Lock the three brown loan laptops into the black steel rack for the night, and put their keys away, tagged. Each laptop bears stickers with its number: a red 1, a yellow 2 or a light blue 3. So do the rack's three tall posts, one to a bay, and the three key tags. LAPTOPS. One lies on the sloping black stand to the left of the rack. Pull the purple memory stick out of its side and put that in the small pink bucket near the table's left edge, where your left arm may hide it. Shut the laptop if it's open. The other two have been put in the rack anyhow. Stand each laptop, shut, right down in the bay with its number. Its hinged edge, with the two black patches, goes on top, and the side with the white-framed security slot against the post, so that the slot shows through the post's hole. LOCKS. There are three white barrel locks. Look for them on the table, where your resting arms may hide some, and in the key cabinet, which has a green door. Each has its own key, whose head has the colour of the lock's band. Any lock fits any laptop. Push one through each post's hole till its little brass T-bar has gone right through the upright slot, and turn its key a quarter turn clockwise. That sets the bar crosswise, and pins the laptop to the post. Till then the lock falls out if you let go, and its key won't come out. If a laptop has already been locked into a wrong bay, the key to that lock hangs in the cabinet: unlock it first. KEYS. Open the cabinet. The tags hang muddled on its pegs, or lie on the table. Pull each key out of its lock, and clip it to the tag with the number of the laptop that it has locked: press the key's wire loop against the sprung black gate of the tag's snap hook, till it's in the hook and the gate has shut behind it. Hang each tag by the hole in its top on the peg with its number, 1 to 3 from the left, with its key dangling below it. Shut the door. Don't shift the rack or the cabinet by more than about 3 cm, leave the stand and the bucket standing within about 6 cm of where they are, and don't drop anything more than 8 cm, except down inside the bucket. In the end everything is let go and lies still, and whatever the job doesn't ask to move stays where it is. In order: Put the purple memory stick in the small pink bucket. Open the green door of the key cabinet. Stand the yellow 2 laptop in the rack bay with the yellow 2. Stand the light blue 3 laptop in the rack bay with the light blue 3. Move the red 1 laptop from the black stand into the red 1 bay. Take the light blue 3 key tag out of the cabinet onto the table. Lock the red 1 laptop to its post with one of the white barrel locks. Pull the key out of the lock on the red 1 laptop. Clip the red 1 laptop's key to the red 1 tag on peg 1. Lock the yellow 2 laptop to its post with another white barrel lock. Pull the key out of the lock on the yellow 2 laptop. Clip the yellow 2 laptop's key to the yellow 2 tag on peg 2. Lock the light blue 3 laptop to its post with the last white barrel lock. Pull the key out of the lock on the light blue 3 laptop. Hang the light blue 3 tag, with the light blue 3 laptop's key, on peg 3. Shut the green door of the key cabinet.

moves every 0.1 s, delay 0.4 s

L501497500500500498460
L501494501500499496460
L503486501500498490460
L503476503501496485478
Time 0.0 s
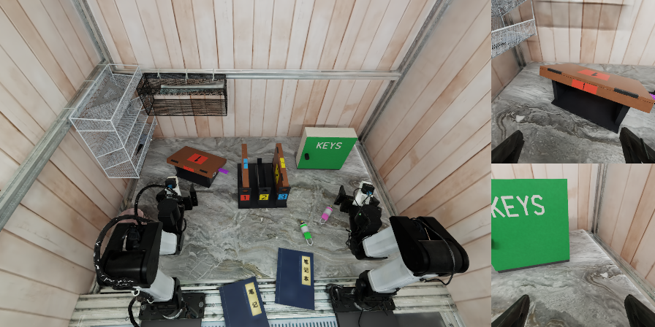C551 R611690366525515596597500475094 L441691369490519598599497511093

L504468505501495479487
L504468504499493476500
L506477504497493474500
L510485504495492474500
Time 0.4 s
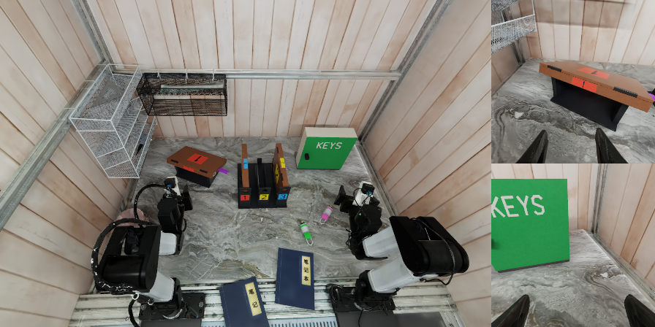C551 R611690366525515596597500475094 L442688368491520597599490512035

L520494508494492473500
L528496512494491473500
L519497509496492480500
L518500511497491481500
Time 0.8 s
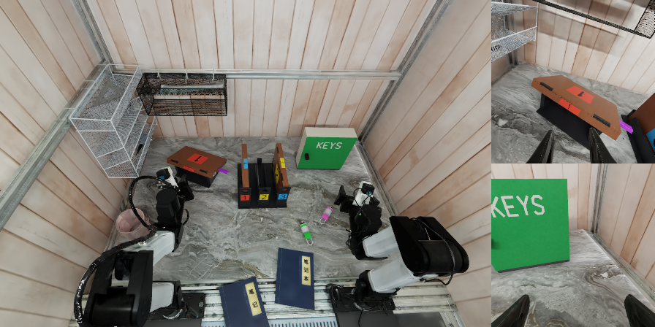C551 R611690366525515596597500475094 L445677371492519598593467514033

L520504513497490481500
L523503515497490482500
L530498517499491481500
L528496517499490480500
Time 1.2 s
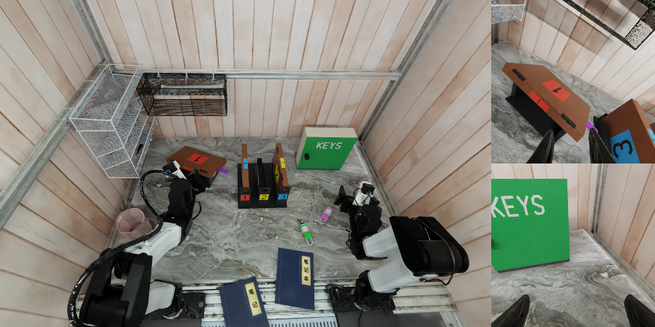C551 R611690366525515596597500475094 L455675374494524597584448518033

L525497516500490482500
L527503515499490480500
L527509515498489477500
L518508512499490482500
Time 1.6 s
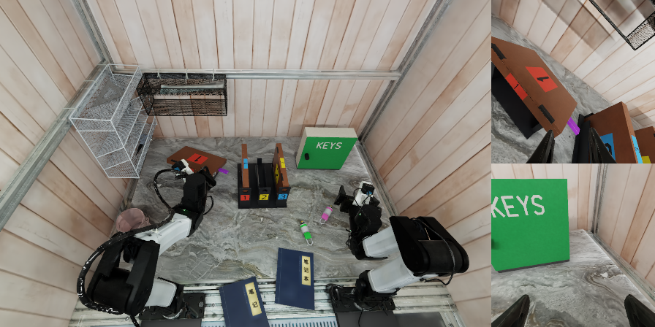C551 R611690366525515596597500475094 L467676379495528596572435523033

L512515509499491481500
L507522507499490480500
L506531507500490478500
L504531507501491478500
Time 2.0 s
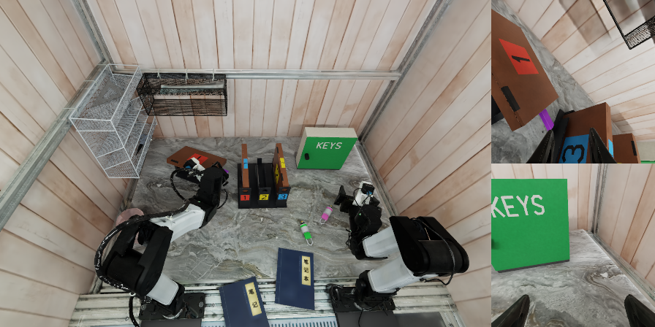C551 R611690366525515596597500475094 L478678384496531595556422528033

L503525506503492480500
L501520503504493482500
L501517502503494485500
L500515501503495488500
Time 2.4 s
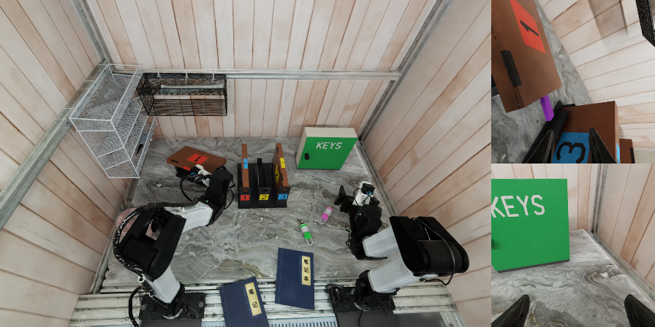C551 R611690366525515596597500475094 L481689386495536593540415535033

L501512501502496490500
L500511500502497492500
L500510499501498494500
L500510498501498494500
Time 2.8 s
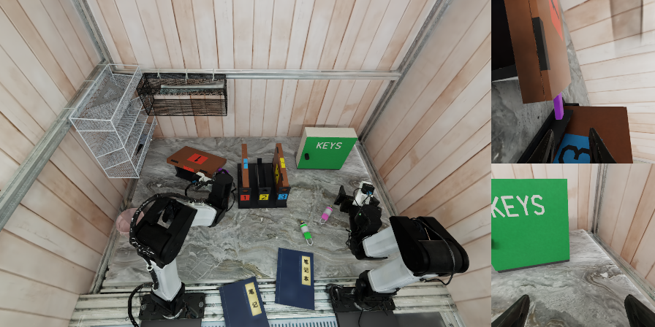C551 R611690366525515596597500475094 L482695387495536593525410536033

L501511498501499495500
L501513499500499495500
L501511498500499496500
L500508498
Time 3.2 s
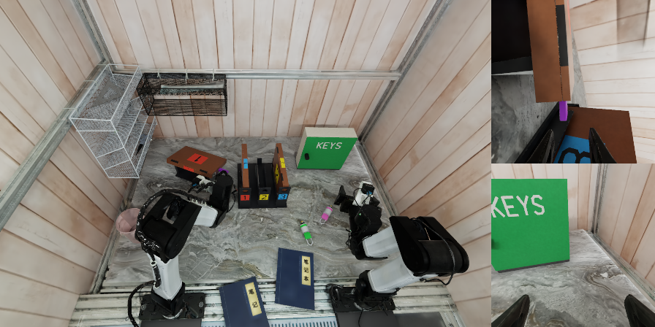C551 R611690366525515596597500475094 L482698387496535594518408535033

L500504498
L500504498
L499505498
L499506497
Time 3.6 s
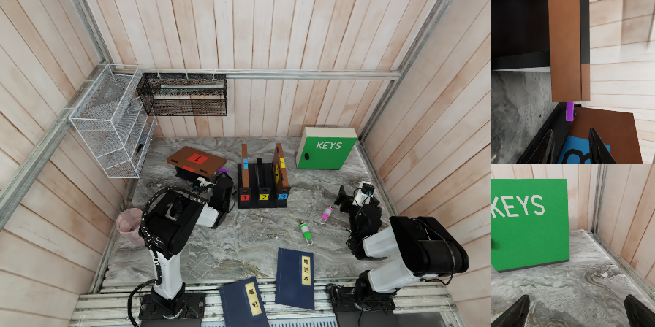C551 R611690366525515596597500475094 L482700387496535594513407535033

L499505498
L500504498
hold
hold
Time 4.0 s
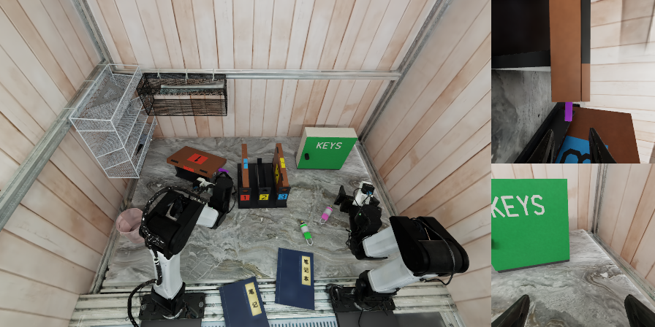C551 R611690366525515596597500475094 L482700387496534594512407534033

hold
hold
hold
L499502504
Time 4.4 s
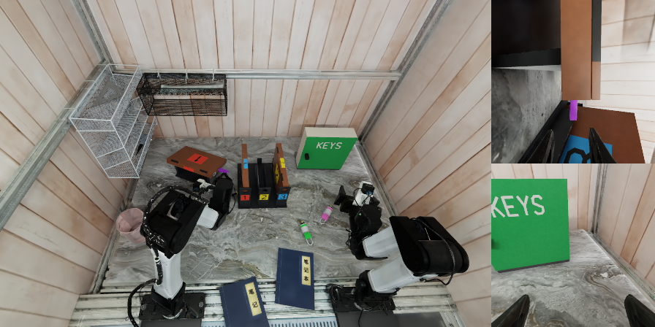C551 R611690366525515596597500475094 L482701387497534594513407535033

L499503508
L500504515500499501500
L502501520
L503496523
L500494519
L499495516502500501500
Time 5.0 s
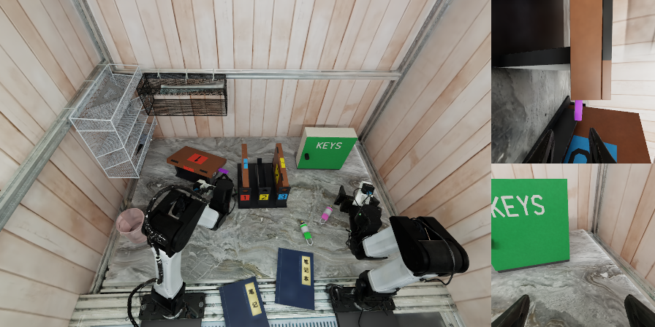C551 R611690366525515596597500475094 L482704387496536593513408537033

L500496515
L500497515
L501496515
L500494513
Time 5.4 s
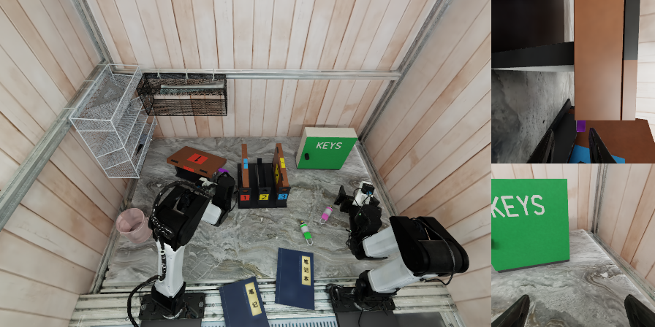C551 R611690366525515596597500475094 L483705392495536593513407536033

L500493513
L500494512
L500495511
L500495509
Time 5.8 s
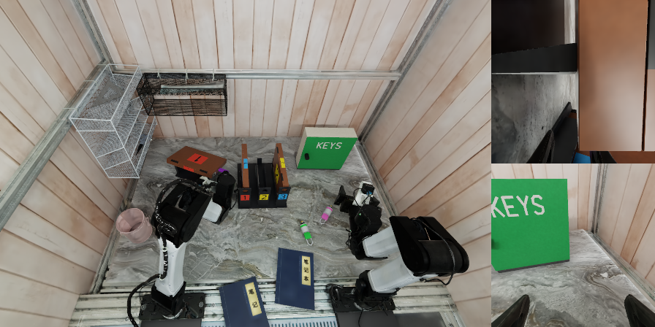C551 R611690366525515596597500475094 L483706394495536593513408536033

L500494507
L500493507
L500493507
L500493507
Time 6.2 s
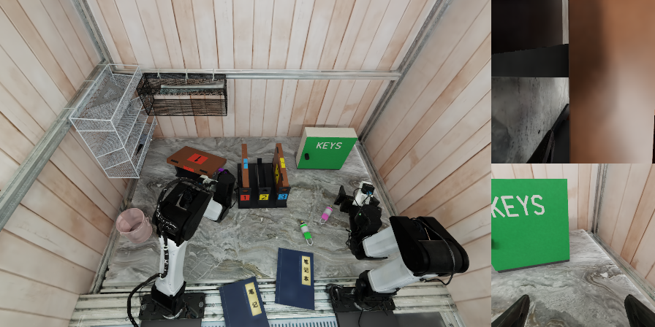C551 R611690366525515596597500475094 L483706395495535593513407536033

L499495506
L499498503
L499501501499500501495
L500502500499500501495
L500501500499500501495
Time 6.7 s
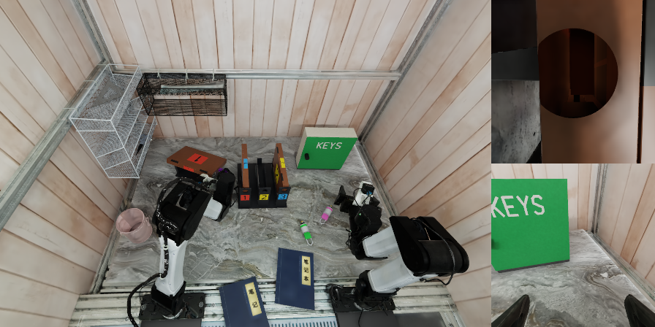C551 R611690366525515596597500475094 L483704397496534594513407534033

L500502499499500500495
L500501499500500500495
L500501499500500500495
L500501499500500500495
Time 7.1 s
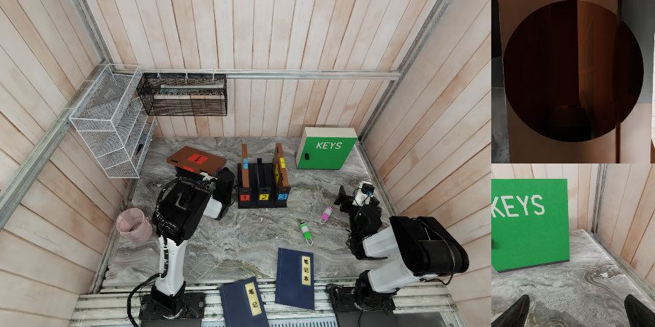C551 R611690366525515596597500475094 L483704397496534594514407534028

L500500499500500500495
L500500500500500500495
L500501499500500500495
L500500500500500500495
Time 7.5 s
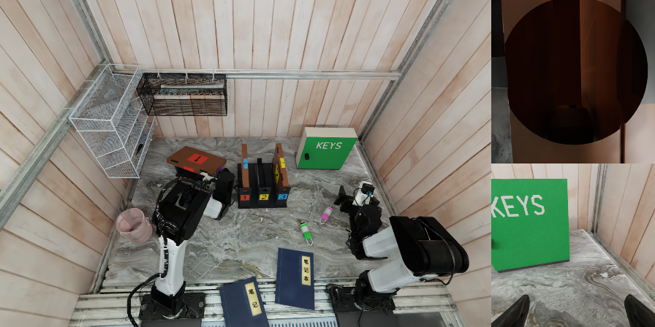C551 R611690366525515596597500475094 L483704397496534594514407535021

L500500500500500500495
L500500500500500500495
L500500500500500500495
L500501500500500500495
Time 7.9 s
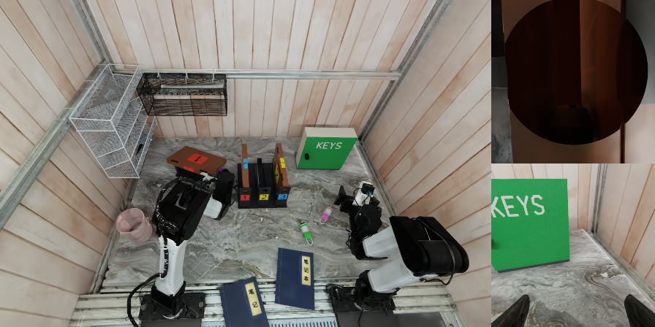C551 R611690366525515596597500475094 L483704397496534594514407535014

L500501499500500500495
L500501499500500500495
L500501499500500500508
hold
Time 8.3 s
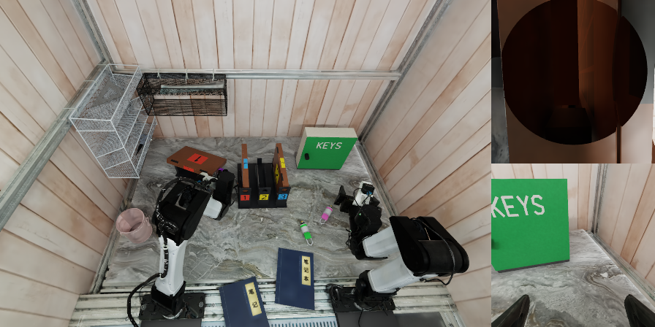C551 R611690366525515596597500475094 L483704397496534594514407534009

hold
hold
L502501498
L504501498
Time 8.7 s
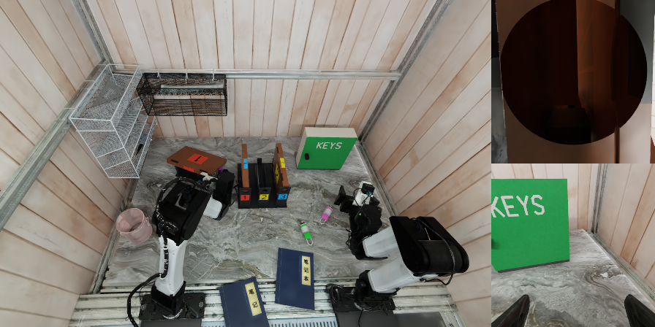C551 R611690366525515596597500475094 L483704397496534594514407534009

L506501497
L506501496
L507501496
L508501496
L508501496
L506501497
L506501497
L504500497
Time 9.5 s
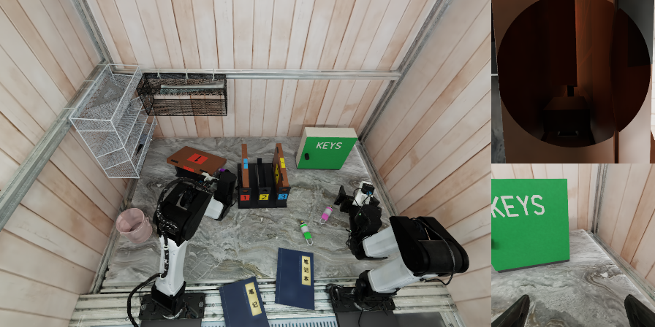C551 R611690366525515596597500475094 L485704397496534594515407534009

L502499498500497499500
L501499499500497499500
L499499500500497499500
L498499501
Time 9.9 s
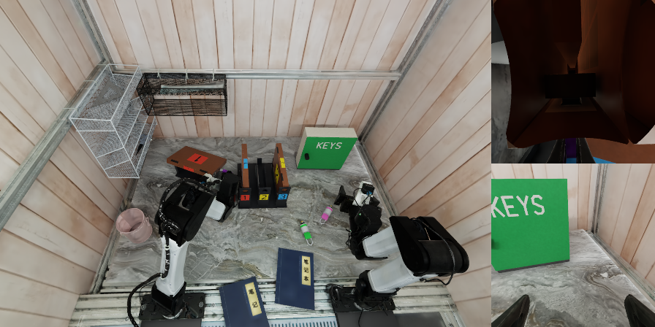C551 R611690366525515596597500475094 L488705396497534594515407534009

L498499501
L499499501
L499498501
L500498501
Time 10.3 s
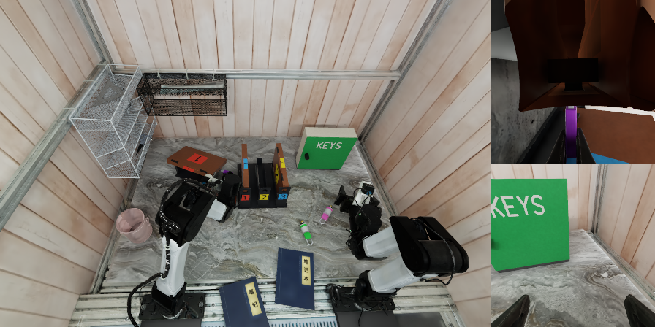C551 R611690366525515596597500475094 L488705395497534594515407534009

L501497501
L501497501
L501498501
hold
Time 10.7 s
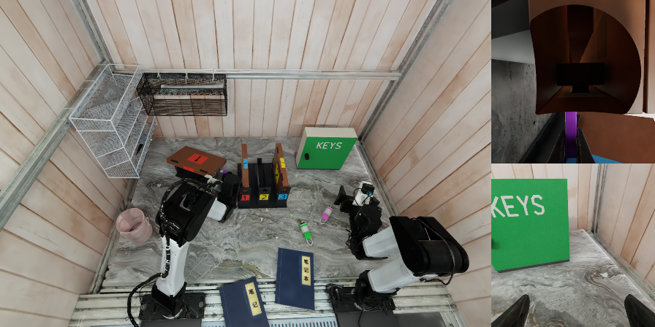C551 R611690366525515596597500475094 L487705395495534594514407535009

hold
hold
hold
L498494498498502501500
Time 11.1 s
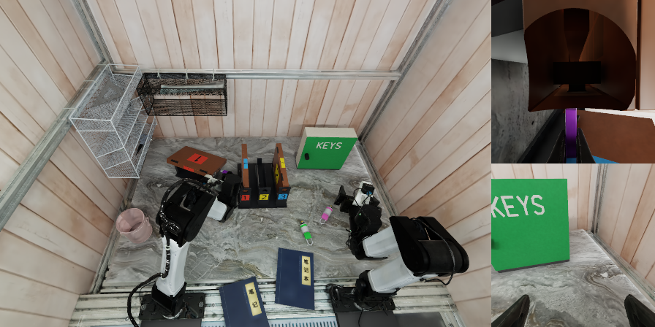C551 R611690366525515596597500475094 L488705395495534594514407534009

L497488495496503502500
L492472489492506504500
L491452483489510505500
L485437477486513507500
L481437471481515509500
L480450467477517511500
L479463463473518513500
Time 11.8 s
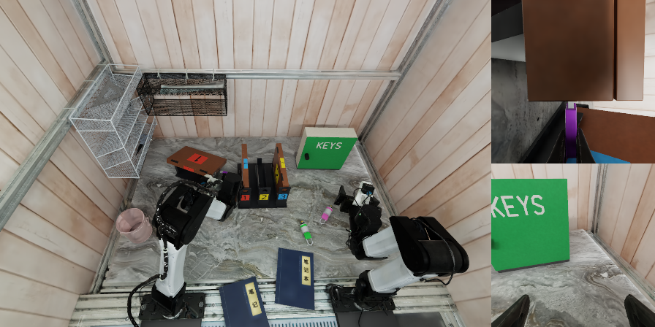C551 R611690366525515596597500475094 L487700393497540592517410540009

L474485459472518513500
L470499457472517513500
L471507459475516511500
L470509461478515509500
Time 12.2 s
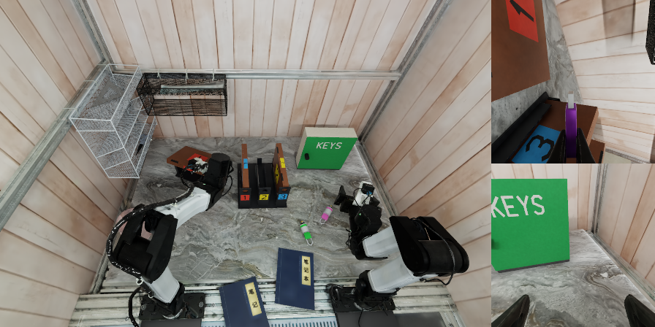C551 R611690366525515596597500475094 L480674388504549587526416547009

L469507463481515507500
L466504464483515506500
L477500471488513504500
L478499472489513504500
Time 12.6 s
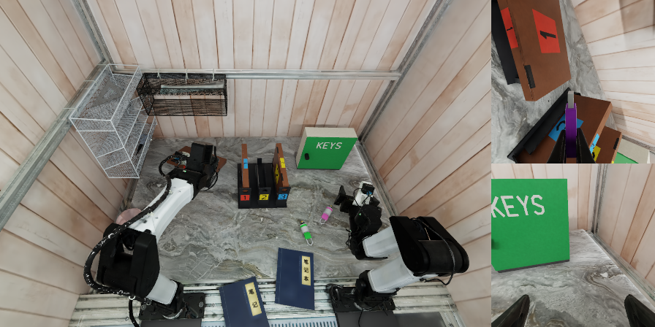C551 R611690366525515596597500475094 L470673380506569572540432561009

L476499471489514504500
L470499469488514504500
L475497474491512503500
L477498473490513503500
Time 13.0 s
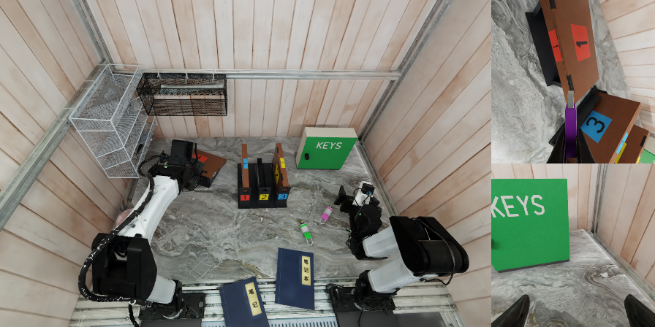C551 R611690366525515596597500475094 L459675372507579561548444567009

L476499471489514503500
L470499469487514504500
L476501473489511503500
L478506472487513502500
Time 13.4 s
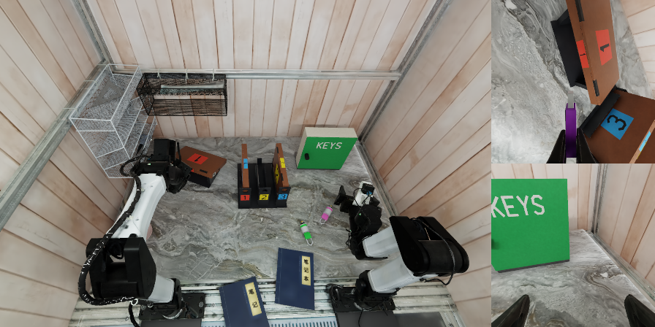C551 R611690366525515596597500475094 L448676366507586551556454569009

L477509470485513502500
L469508468484513503500
L477506473487511502500
L479506471487512502500
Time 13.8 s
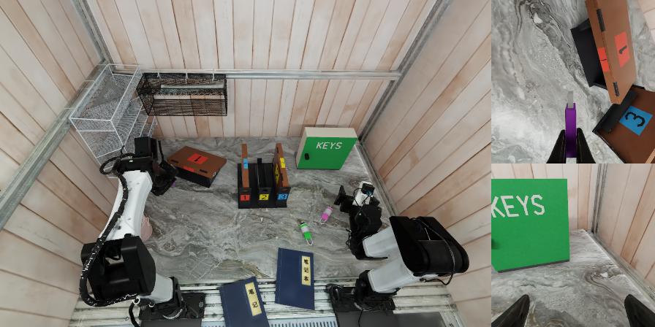C551 R611690366525515596597500475094 L438674360506590543563463568009

L476506470486512502500
L470506468485512503500
L466507466484511503500
L468508463483512503500
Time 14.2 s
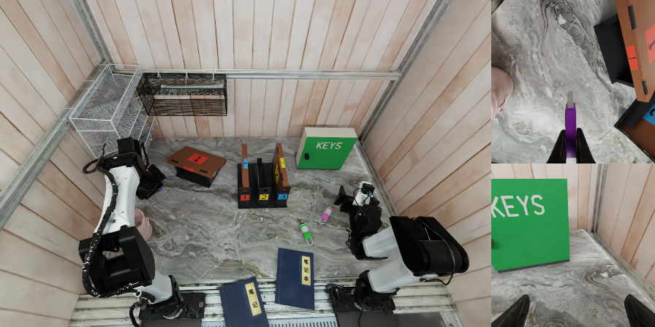C551 R611690366525515596597500475094 L428676354505594532570473566009

L471508463483512503500
L480506468486511502500
L486506470488510501500
L489505471489508500500
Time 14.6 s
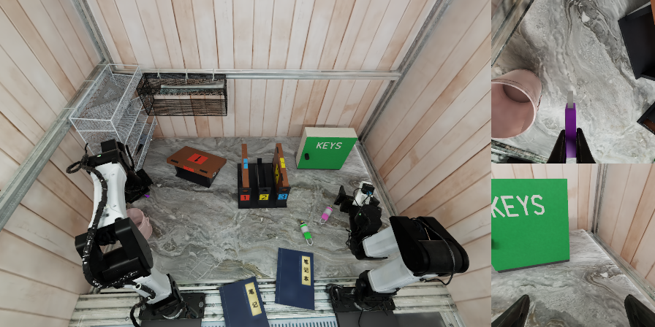C551 R611690366525515596597500475094 L415677348503598521576484563009

L490505472490506500500
L492506474491505499500
L495505478492505499500
L497506479492504498500
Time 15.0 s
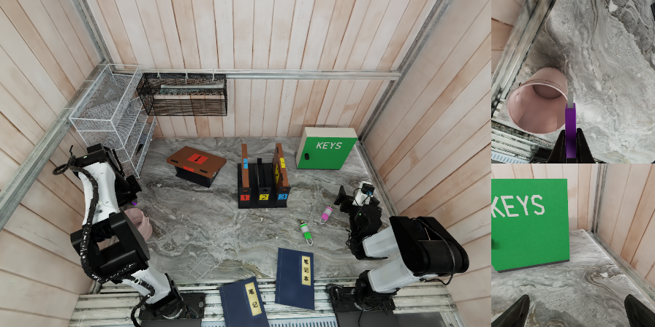C551 R611690366525515596597500475094 L408678341500599512581493558009

L500506480493503497500
L501507479493502497500
L502508479493502497500
L503509478493502497500
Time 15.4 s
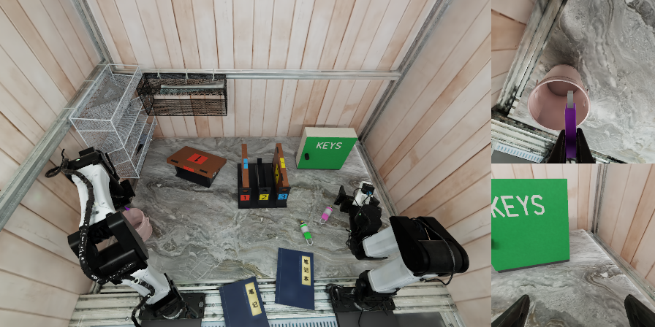C551 R611690366525515596597500475094 L404679337497600508583498555009

L504508480493501496500
L505506483495501496500
L506504485495501496500
L508504486496501496500
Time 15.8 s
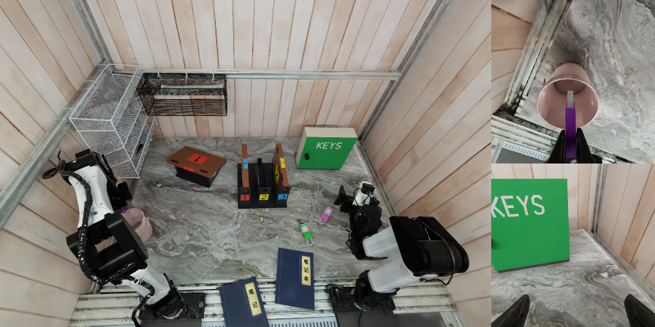C551 R611690366525515596597500475094 L402680335496600506584500554009

L508504486496500496500
L508504486496500496500
L507502488496500497500
L506499492498500498500
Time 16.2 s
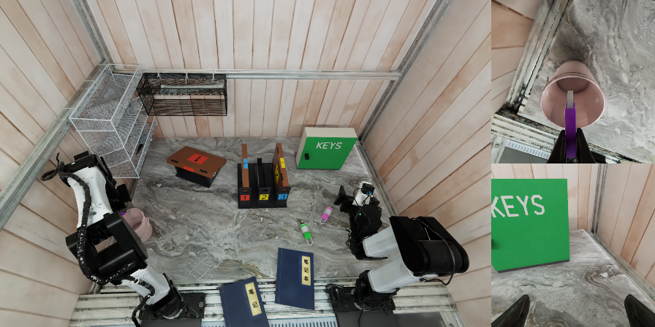C551 R611690366525515596597500475094 L401680334496600505585500553009

L504498496
L503498498
hold
hold
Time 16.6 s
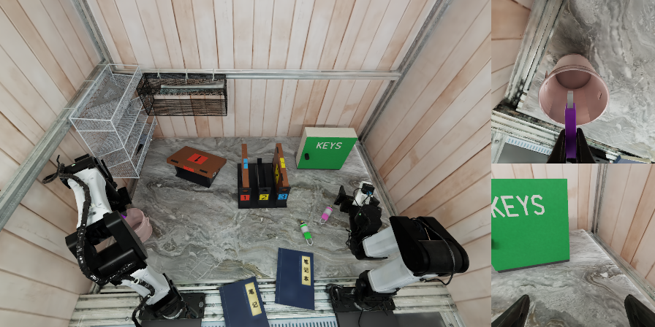C551 R611690366525515596597500475094 L403682331499600501585500553009

hold
hold
L500505501500500500490
L500509501
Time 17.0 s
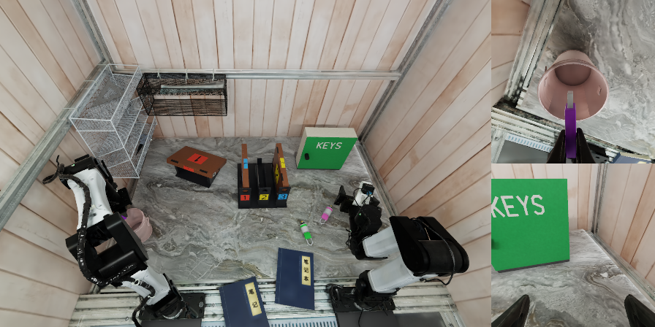C551 R611690366525515596597500475094 L403681331499600501585500553009

L499518502
L497525505
L496529507503500501492
L494530509504500502492
L493526511504500503492
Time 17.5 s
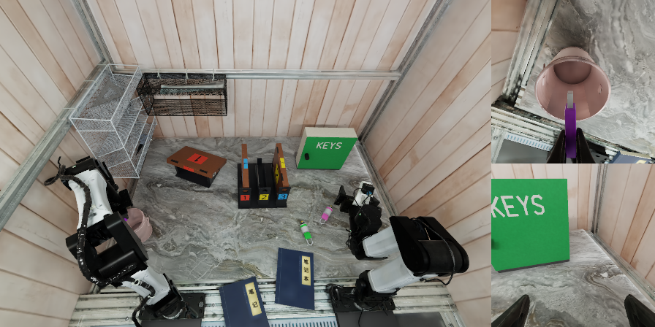C551 R611690366525515596597500475094 L404684329501600499585500553009

L493523511504500503492
L493516511504500503492
L494513510503500502492
L494508509503500502492
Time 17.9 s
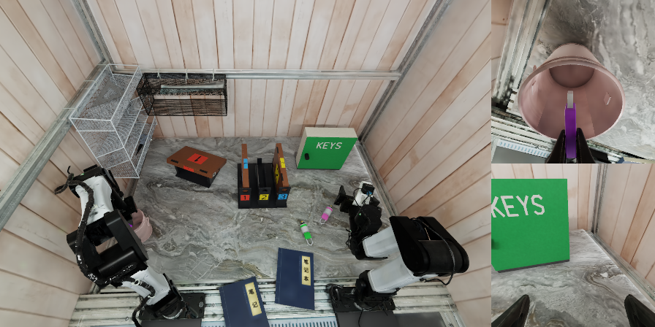C551 R611690366525515596597500475094 L405693328502600498585500553009

L495506507
L497505506501500501518
L497505505501500500518
L497504505501500500515
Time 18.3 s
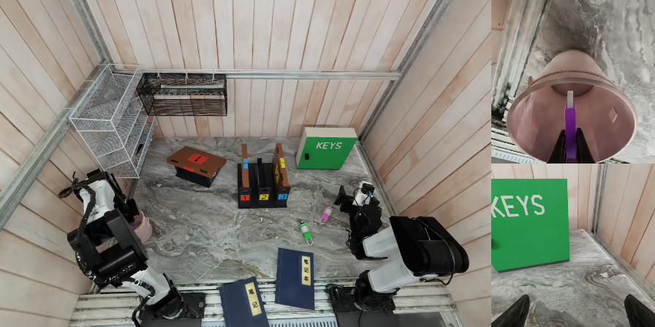C551 R611690366525515596597500475094 L404697330500600500585500553009

L497504505
L498504504
L499504503
R499498501500499498460 L499499501
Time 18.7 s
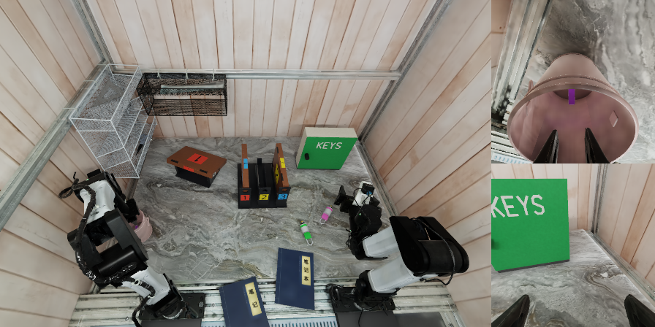C551 R611690366525515596597500475094 L404697330499600501585500553025

R497496502500499497460 L500494501
R493490506501497492475 L500483500
R490484509501495487500 L500474500
R487477514502493481500 L500465500
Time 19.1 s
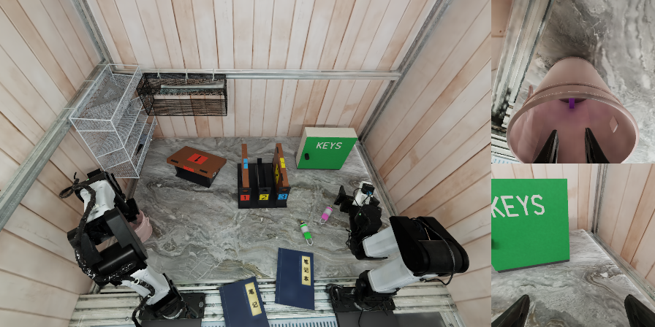C551 R611690366525515596597500475075 L403698331499600502585500553025

R485470517503492478500 L501462498
R483468518503491476500 L503468495
R480469518502490474500 L505475493
R479472517502489474500 L505484492
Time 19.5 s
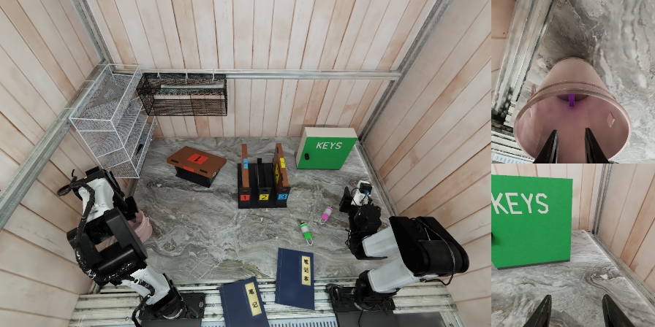C551 R610689367524513596597491477050 L402693332499600503585500553025

R479476517501489474500 L504489494
R479482517501489473500 L503490496
R477484518502488472500 L501491497
R477489518502488473500 L501491498
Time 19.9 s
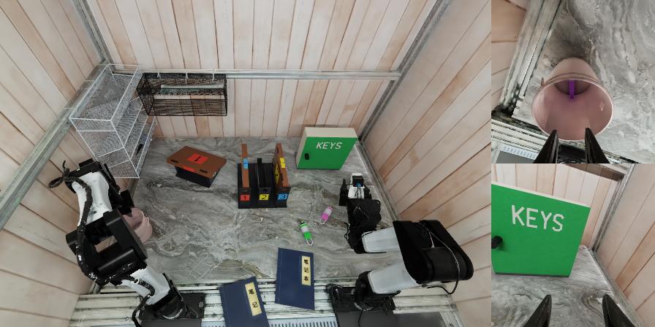C551 R605680372518505598594470484050 L403687332499600502585499553025

R477493518502488473500 L501491499
R477492517504488473500 L500492499
R476488518506487473500 L500493499
R476486518507487474500 L501495499
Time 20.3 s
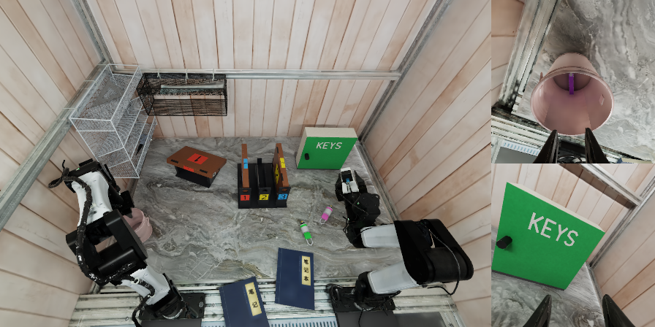C551 R600677377509503600585448493050 L403686331500600501585499553025

R476485518507488474500 L500497499
R475488517507488474500
R475491517506487473500
R476498517505487474500
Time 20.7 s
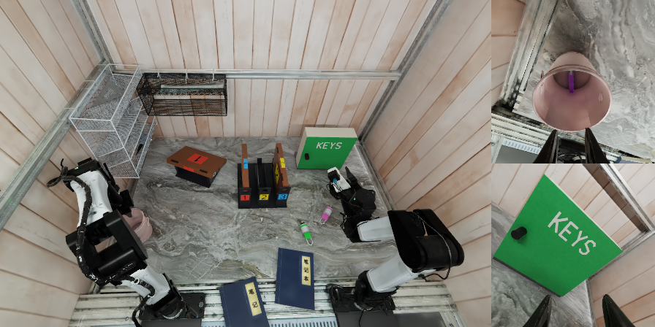C551 R595678381499503600570428503050 L403685331500600501585499553025

R476503516505488474500
R476511517505488474500
R476515516505488474500
R481506512506490481500
